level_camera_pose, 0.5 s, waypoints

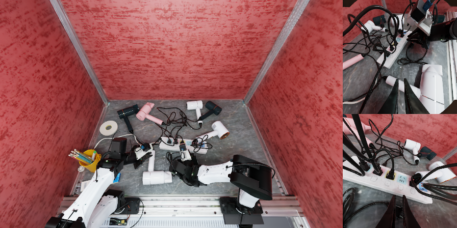R 95 800 352, 8 42 90, 94 -33 7, 14. L -115 737 308, 74 56 38, 39 10 -91, 13. Camera 877, 0 78 62, 100 0 0
R524700338508542590594467507014 L471684327574556538539510409013

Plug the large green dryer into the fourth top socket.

R523701333512570570569443545019
